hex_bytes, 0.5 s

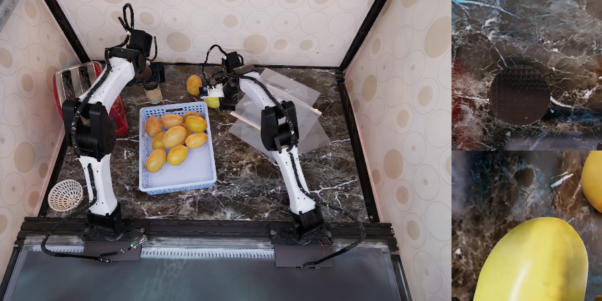R -12 899 707, -41 88 24, -14 -32 94, 88. L -272 776 699, -7 87 48, 99 1 14, 94. Camera 940, 1 89 46, 100 -2 0

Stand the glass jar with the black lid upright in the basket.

8587F06008097F97FF0F08117E5AA17F581A7DD0F1
